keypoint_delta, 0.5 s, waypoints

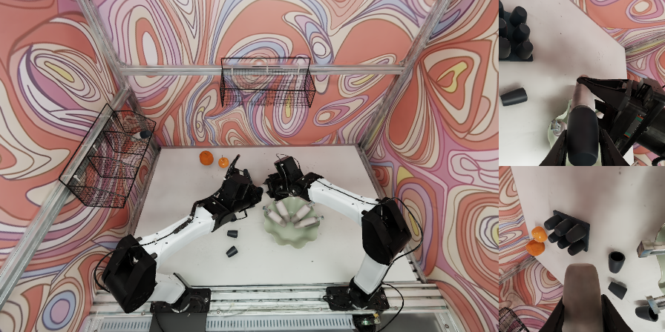R 67 752 501, -48 75 45, 25 61 -75, 32. L 24 705 441, 51 59 63, 72 -69 5, 31. Camera 896, 0 78 63, 100 1 0

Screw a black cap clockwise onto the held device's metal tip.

R489502504505532451492490499 L490520501486547467497464533
